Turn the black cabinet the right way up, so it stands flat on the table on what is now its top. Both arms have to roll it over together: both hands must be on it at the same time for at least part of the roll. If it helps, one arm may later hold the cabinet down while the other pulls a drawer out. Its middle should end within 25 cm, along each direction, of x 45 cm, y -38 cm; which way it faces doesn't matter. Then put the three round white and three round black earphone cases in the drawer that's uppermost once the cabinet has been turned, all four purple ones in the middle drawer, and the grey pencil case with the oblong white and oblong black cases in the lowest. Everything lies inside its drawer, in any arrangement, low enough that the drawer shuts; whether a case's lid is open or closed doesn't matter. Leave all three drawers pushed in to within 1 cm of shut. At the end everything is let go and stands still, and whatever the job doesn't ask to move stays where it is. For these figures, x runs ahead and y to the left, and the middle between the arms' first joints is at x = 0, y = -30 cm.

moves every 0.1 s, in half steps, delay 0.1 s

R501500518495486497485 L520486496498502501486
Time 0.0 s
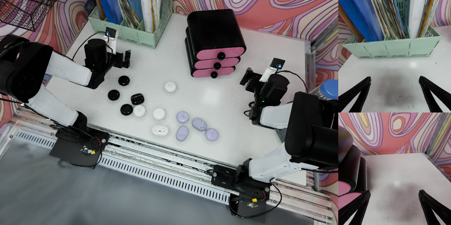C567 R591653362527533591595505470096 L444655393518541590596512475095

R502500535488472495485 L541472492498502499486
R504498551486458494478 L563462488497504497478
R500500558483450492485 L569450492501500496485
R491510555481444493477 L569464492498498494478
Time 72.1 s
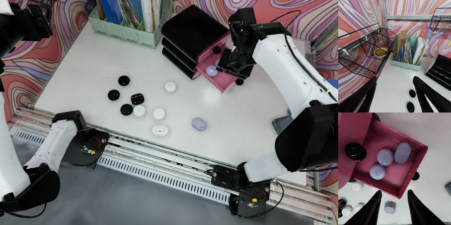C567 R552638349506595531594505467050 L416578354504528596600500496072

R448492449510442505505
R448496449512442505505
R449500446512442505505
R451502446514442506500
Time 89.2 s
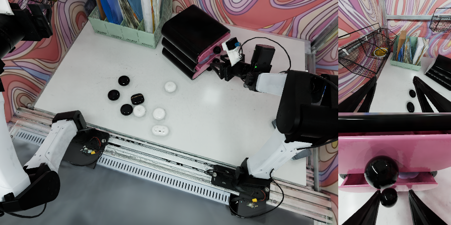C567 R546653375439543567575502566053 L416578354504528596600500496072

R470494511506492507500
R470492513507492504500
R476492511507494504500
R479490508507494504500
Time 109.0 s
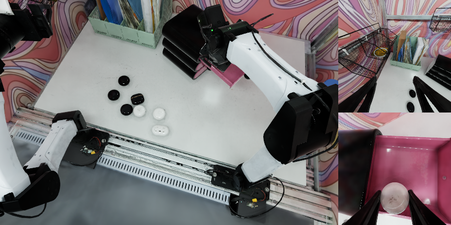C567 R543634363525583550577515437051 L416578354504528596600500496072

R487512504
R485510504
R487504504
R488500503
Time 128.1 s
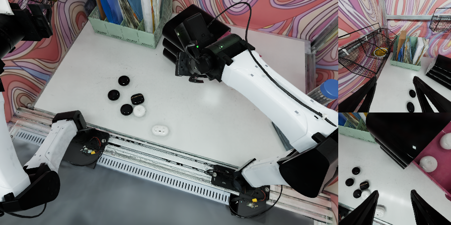C567 R514626346492583554600509502063 L416578354504528596600500496072

R431532499498474494500
R415534500499470496500
R429526500499476496500
R425520501501474498500
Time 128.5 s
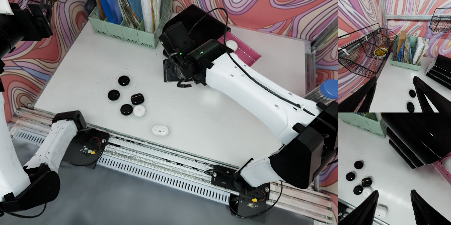C567 R505632345488585552599506512063 L416578354504528596600500496072

R420514503502472499500
R405518503502468501500
R423516501502474499500
R425520499500474500506
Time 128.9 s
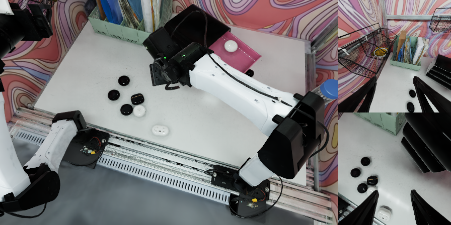C567 R494635345484585551597505524063 L416578354504528596600500496072

R421518500502472499506
R404522501502468499500
R422520496500474500500
R422522496500472500500
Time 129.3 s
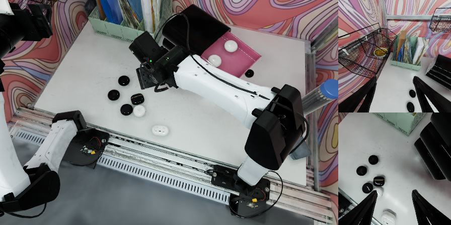C567 R481639344478585548593504536068 L416578354504528596600500496072

R420522496500472500500
R403524497502468499500
R423522493500472500500
R424526491499472498500
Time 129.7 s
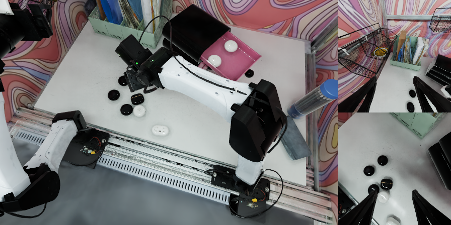C567 R472642344474585546589503545068 L416578354504528596600500496072

R421526494499470498500
R405528494502466499500
R426528490499472498500
R427534486499470496500
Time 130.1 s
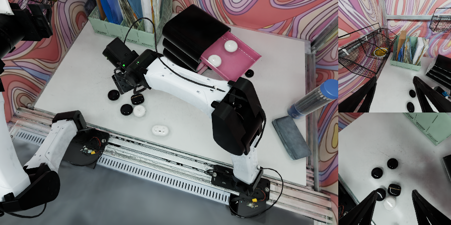C567 R460646344468584543583502556068 L416578354504528596600500496072

R424530489499470498500
R419532492499470498500
R432536487499472496500
R443538483496474495500
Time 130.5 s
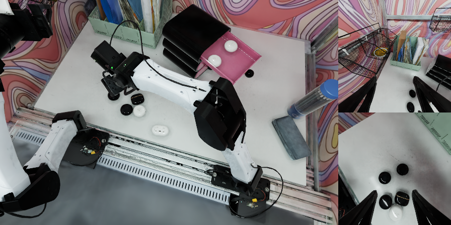C567 R451648345464584542577501564068 L416578354504528596600500496072

R456538484496478495500
R461534486497480497500
R467536487496482495500
R469532486497484497500
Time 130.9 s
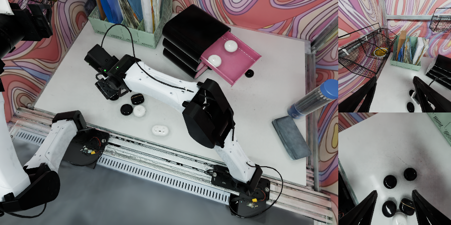C567 R445651344462584539572500569068 L416578354504528596600500496072

R471530486497484497500
R479530485497486497500
R482532489497488497500
R483534490498488499500
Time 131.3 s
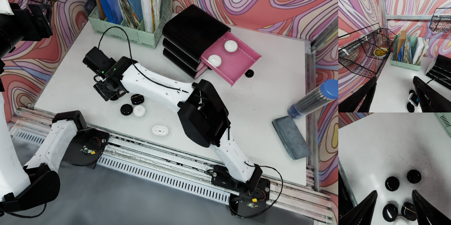C567 R442654344462584537569500572068 L416578354504528596600500496072

R483532490498490499500
R485528490498490499500
R488528489498492499500
R488528489498492499500
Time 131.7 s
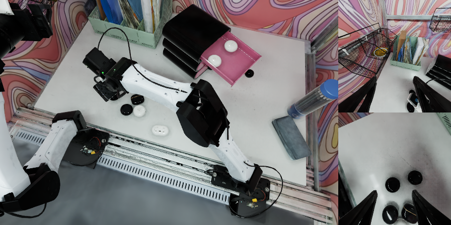C567 R442655344461584537568500573068 L416578354504528596600500496072

R490528488497492497500
R492530486497492497500
R494528487496492495500
R495522491497494497500
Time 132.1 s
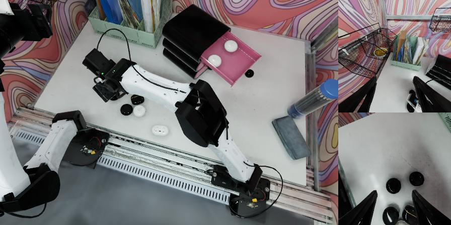C567 R441656343460584536567500574068 L416578354504528596600500496072

R498510494
hold
R501494502
R501494502
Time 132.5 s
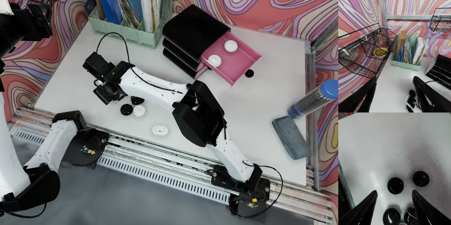C567 R440659342461585534565500576068 L416578354504528596600500496072

R501494502
R501494502
R501494502
R501496502
R501496502
R501496502
R501496502
R503512510
R503528518
R503544516
R503558512
R505568509
R502568508
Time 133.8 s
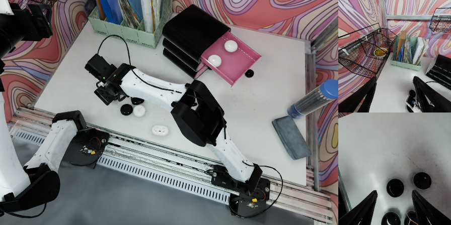C567 R440662343460585535565500576068 L416578354504528596600500496072

R500558506
R500550508
R500542508
R500540506
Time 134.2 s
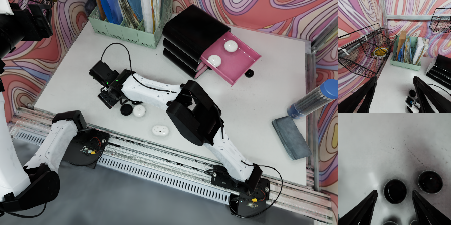C567 R440669343460585534565500576068 L416578354504528596600500496072

R502536506
R504532505
R506528505498502499471
R506526505498502499471
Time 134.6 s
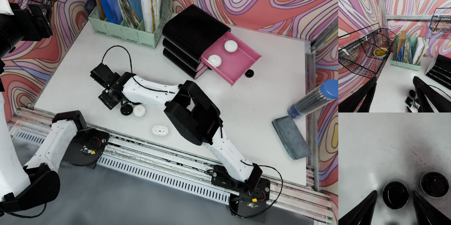C567 R439672343459584535565500576055 L416578354504528596600500496072

R506524505498502499484
R507524504498502499489
R517478501497504497476
R527432498497508497476
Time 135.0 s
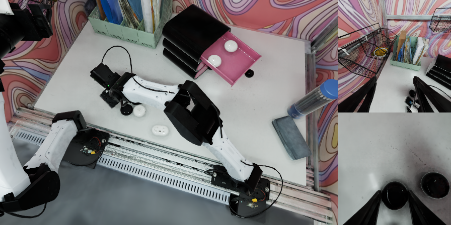C567 R439672343459584535565500576051 L416578354504528596600500496072

R527432498497508497476
R523434500499506498490
R510438505501506504490
R502440508504506507490
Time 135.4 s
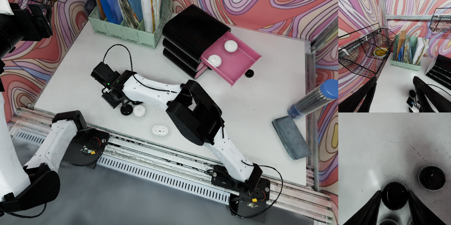C567 R443671342463587532565499576051 L416578354504528596600500496072

R499440511505506509490
R497438511505504509490
R495442512507504508490
R495458510504504507490
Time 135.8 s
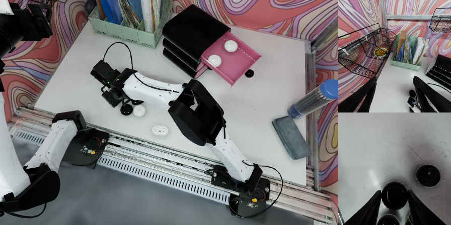C567 R443666342462586533566500575051 L416578354504528596600500496072

R497482505
R502506499
R506516498
R504516499
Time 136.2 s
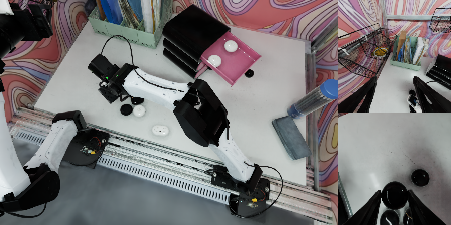C567 R442661343460585535567501574051 L416578354504528596600500496072

R504514499
R502514499
R502514499
R502514499
R501514498
R502514499
R502514499
R541488498499506498490
R579464500499514498490
R601444502500520500490
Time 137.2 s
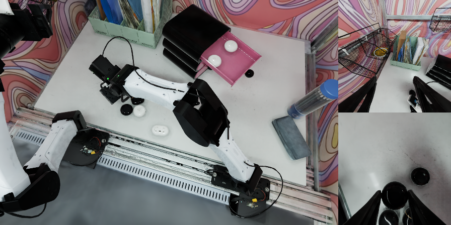C567 R445664342463586534568500573051 L416578354504528596600500496072

R589404512507520508490
R575392514512520511490
R545420506509512510490
R550442500506512505490
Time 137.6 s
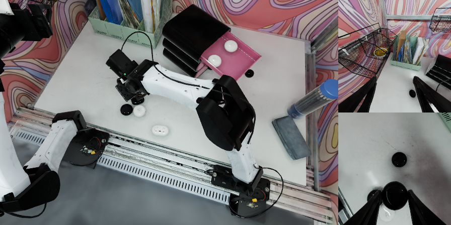C567 R461656343467586538575500566051 L416578354504528596600500496072

R562454497502512501490
R580450497501516502490
R561446501503512503490
R559436504506514507490
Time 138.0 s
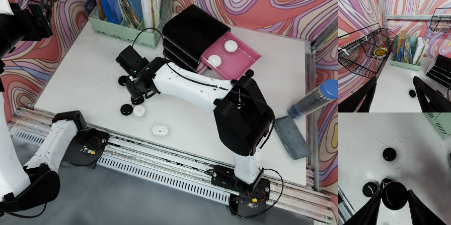C567 R470652344470587540579499561051 L416578354504528596600500496072

R562440499506512505490
R579446492502514501490
R562452497502512501490
R563450496503512503490
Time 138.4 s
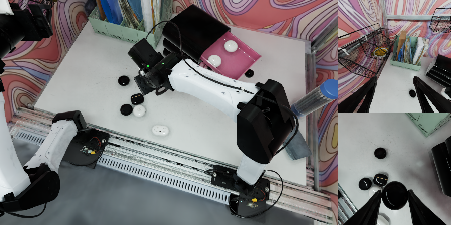C567 R480645344472586543583499555051 L416578354504528596600500496072

R567452493501514502490
R583452491500516500490
R563454494501512502490
R564454492502512501490
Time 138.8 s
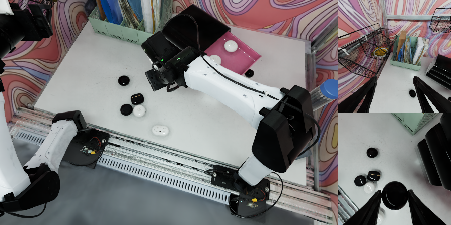C567 R491639345475586546587499549051 L416578354504528596600500496072

R568458491501512502490
R583456491500514500490
R564460492500510500490
R562460492502510499490
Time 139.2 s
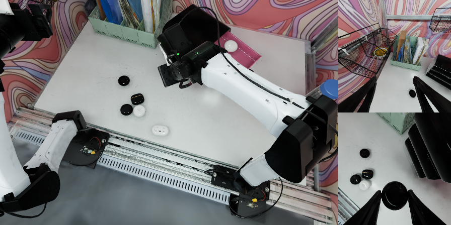C567 R502634346479585548591500541051 L416578354504528596600500496072

R564462492500510500490
R580458495500512500490
R563464496502508499490
R560464499502506499490
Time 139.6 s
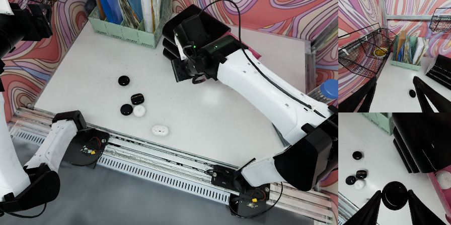C567 R515628347484585550595499532051 L416578354504528596600500496072

R560468505500504500490
R570464513500506500490
R555462509
R545456518505502503490
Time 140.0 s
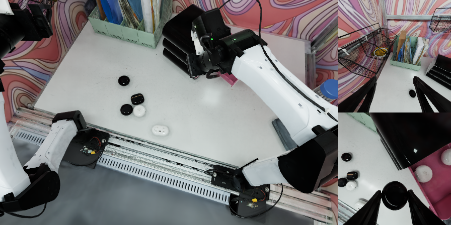C567 R525628349489587549597498525051 L416578354504528596600500496072

R545456526507502504490
R555456538507506504490
R544468531505504503490
R538482537502502501490
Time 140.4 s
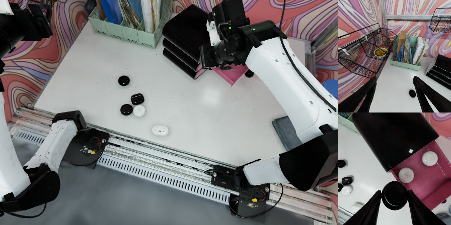C567 R536622355493585553599498517051 L416578354504528596600500496072

R536494546500502500490
R544496558500504500490
R552496564501506502490
R550496565502506501490
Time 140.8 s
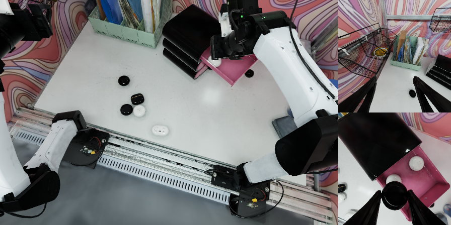C567 R543623362496585552599498512051 L416578354504528596600500496072

R536496552
R521516542
R508528533502494501490
R498524528505492503490
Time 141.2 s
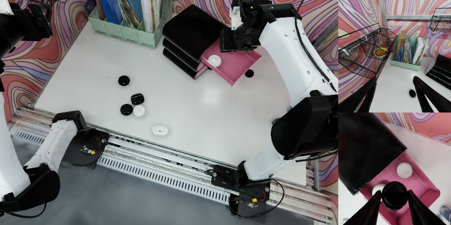C567 R551626370499586551600498506051 L416578354504528596600500496072

R490532522503492503490
R486536517503492503490
R484534515502494501490
R484530515502494501490
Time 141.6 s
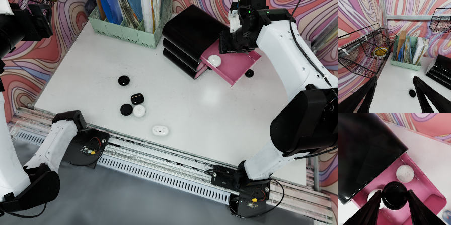C567 R551631372498586551600498507051 L416578354504528596600500496072

R484522515504494501490
R487520512504494501490
R487520512504494501490
R486520510502496501490
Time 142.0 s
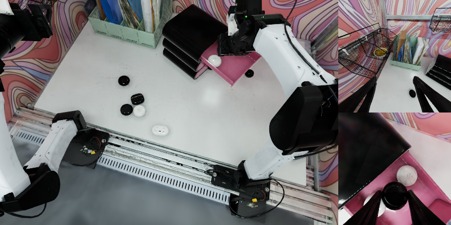C567 R551634373498586552600498507051 L416578354504528596600500496072

R486520510
R486516508
R485512506
R485508506502494501490
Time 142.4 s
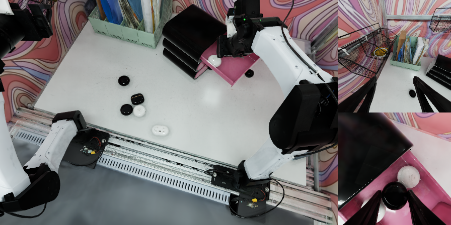C567 R551636374498585552600498507051 L416578354504528596600500496072

R485506506502494501490
R488506503
R492504502
R496504501
